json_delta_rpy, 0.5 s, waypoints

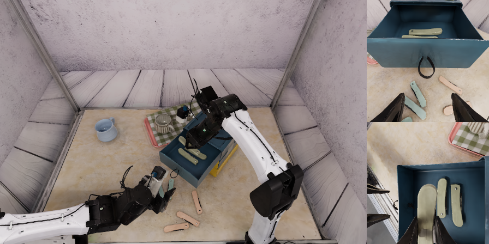R 303 -81 269, 7 48 -87, 73 -62 -28, 23. L 185 9 188, 68 -56 -48, -64 -77 0, 61. Camera -133 -57 890, 66 0 -75, -1 -100 -1

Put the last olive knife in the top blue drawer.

{"right": {"position": {"x": 11.3, "y": 17.0, "z": -33.5}, "rotation": {"roll": 0.6, "pitch": -2.2, "yaw": -0.5}, "grip": 0.18}, "left": {"position": {"x": -0.3, "y": 0.8, "z": -0.2}, "rotation": {"roll": 0.1, "pitch": 0.1, "yaw": 0.0}, "grip": 0.66}}
